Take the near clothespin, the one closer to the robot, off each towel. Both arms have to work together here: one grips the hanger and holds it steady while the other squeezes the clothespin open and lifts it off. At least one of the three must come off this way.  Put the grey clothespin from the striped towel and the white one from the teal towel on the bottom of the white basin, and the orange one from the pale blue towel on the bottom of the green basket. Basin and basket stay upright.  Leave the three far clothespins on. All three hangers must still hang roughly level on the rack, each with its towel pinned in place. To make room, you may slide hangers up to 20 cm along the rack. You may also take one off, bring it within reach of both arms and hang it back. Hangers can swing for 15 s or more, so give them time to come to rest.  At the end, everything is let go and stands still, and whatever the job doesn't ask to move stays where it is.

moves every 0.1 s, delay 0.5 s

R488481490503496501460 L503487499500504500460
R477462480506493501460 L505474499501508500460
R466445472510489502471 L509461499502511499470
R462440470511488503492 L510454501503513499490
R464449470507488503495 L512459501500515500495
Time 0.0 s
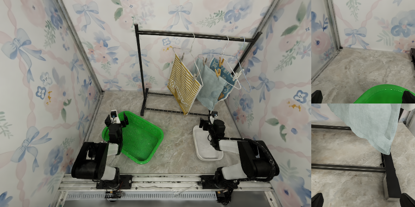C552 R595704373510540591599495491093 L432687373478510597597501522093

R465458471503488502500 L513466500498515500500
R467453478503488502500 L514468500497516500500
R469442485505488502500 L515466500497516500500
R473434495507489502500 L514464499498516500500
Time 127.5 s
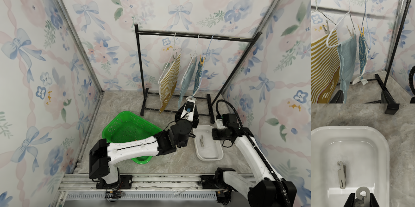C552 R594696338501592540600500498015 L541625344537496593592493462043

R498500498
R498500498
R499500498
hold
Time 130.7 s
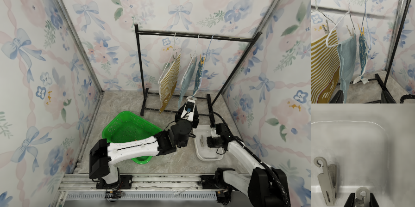C552 R593719334500593536600500499015 L541625344537496593592493462043

R500501507
R500501506
R500501505502500500522
R500501505502500500522
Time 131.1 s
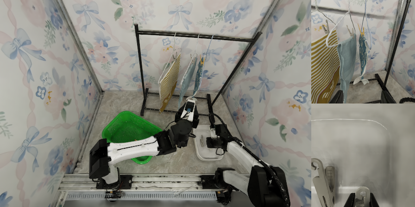C552 R593721334500593536600500499014 L541625344537496593592493462043

R500501504501500500518
R500500503
hold
R500498501
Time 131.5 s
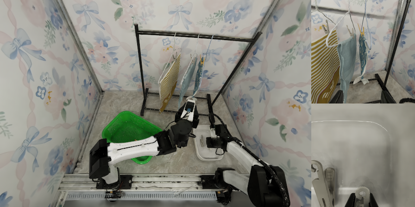C552 R593721335500593537600500499016 L541625344537496593592493462043

hold
hold
hold
hold
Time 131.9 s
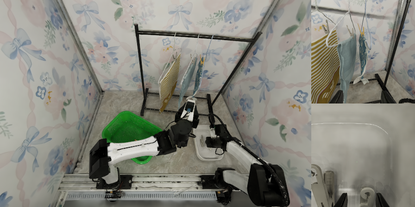C552 R593721336500593538600500499034 L541625344537496593592493462043

R500476499
R500454497
R500434496
R500429492
R500436483494500500500
R500443477491500500500
R500465478491500500500
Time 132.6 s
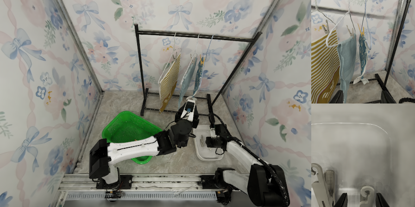C552 R593717336500592538600500499034 L541625344537496593592493462043

R500486480491500500500
R500504482491500500500
R500506486493500500500
R500503492496500500500
